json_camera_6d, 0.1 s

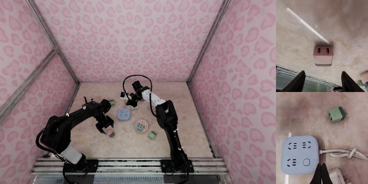R -85 99 963, -63 46 62, 7 -76 64, 0. L -213 272 849, 23 77 59, 69 -56 46, 64. Camera 891, -1 -64 -77
{"right": {"position": [-0.085, 0.099, 0.963], "rotation": [-0.772, -0.453, -0.446, 0.075, -0.761, 0.644], "gripper": 0.000}, "left": {"position": [-0.213, 0.272, 0.849], "rotation": [-0.684, -0.309, 0.661, 0.694, -0.555, 0.458], "gripper": 0.064}}

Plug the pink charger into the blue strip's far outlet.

{"right": {"position": [-0.085, 0.098, 0.963], "rotation": [-0.772, -0.453, -0.446, 0.075, -0.761, 0.644], "gripper": 0.000}, "left": {"position": [-0.212, 0.288, 0.866], "rotation": [-0.689, -0.305, 0.658, 0.689, -0.558, 0.463], "gripper": 0.064}}
